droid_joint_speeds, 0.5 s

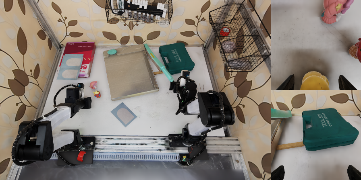R joints -1 87 10 58 -2 1, 348 -299 98, 95 3 -30, 1 -100 -4, 93. L joints -4 67 17 -7 -1 0, 257 286 34, 57 -4 -82, -6 -100 0, 63. Camera -185 -30 919, 50 0 -87, -3 -100 -2

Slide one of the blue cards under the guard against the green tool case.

[0.00, 0.00, 0.00, 0.00, 0.00, 0.00, 0.00, 0.16, -0.53, 0.24, -0.70, 0.16, -0.07, 0.50]
